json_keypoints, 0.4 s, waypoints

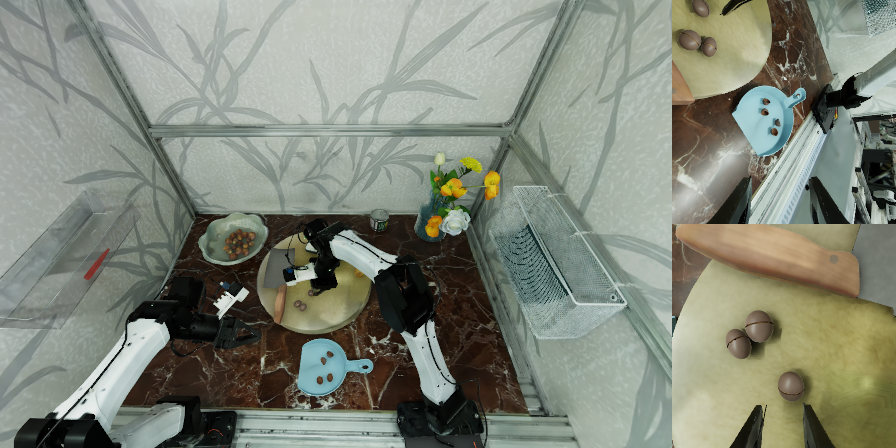R 339 2 87, -11 33 -94, 98 22 -4, 30. L 169 147 177, 2 -86 -52, -46 -47 76, 41. Camera -112 -62 888, 67 -1 -75, -3 -100 -2
{"right": {"points": [352.2, -37.3, 199.3, 314.4, -3.7, 87.6, 363.7, 7.2, 85.7]}, "left": {"points": [165.9, 249.4, 239.2, 154.6, 132.5, 200.2, 182.5, 160.8, 154.5]}}

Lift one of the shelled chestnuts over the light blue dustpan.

{"right": {"points": [354.0, -35.8, 172.7, 318.0, -1.3, 60.7, 367.1, 9.5, 59.5]}, "left": {"points": [166.0, 249.2, 239.2, 154.6, 132.3, 200.2, 182.6, 160.6, 154.4]}}
